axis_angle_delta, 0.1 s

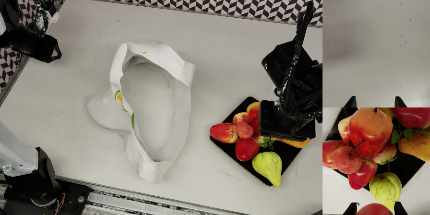R 196 -194 141, 17 0 -98, 2 -100 0, 38. L 346 403 120, 48 -9 -87, -19 -98 0, 40. Camera -129 -12 690, 53 11 -84, 20 -98 -1

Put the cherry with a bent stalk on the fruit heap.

right position: 0.4 -3.2 -1.4; rotation: -0.52 0.04 -0.85 2.8; gripper: 3.2
left position: 0.0 0.0 0.0; rotation: -0.73 -0.61 -0.33 0.1; gripper: 4.0
